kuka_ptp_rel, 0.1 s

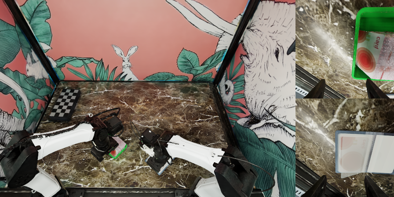R joints 50 78 47 -55 -1 1, 140 -131 68, 2 5 -100, 75 -66 -2, 61. L joints -45 92 61 -62 1 -96, 177 115 82, -6 1 -100, 76 -65 -5, 65. Camera -128 -75 881, 63 -1 -77, 0 -100 1

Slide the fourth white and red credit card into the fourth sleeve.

R: PTP_REL {A1 -0.12, A2 -0.06, A3 -0.03, A4 -0.12, A5 -0.04, A6 0.01}
R: GRIP(61.6)
L: PTP_REL {A1 0.57, A2 0.59, A3 -0.24, A4 -0.23, A5 0.07, A6 0.42}
L: GRIP(66.4)
